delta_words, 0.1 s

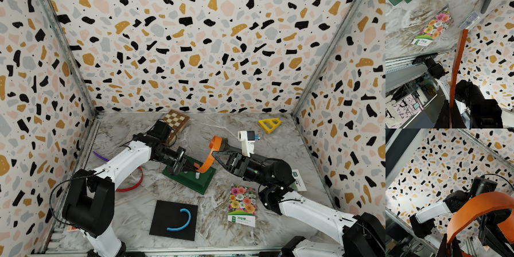R 95 545 368, -92 -30 27, -7 79 61, 5. L 40 683 392, 89 42 -18, 41 -56 72, 3. Camera 882, 3 76 65, 100 -4 0

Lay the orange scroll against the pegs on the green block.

R down 1 tipnear 1 open 33 L right 0 tipaway 0 close 3
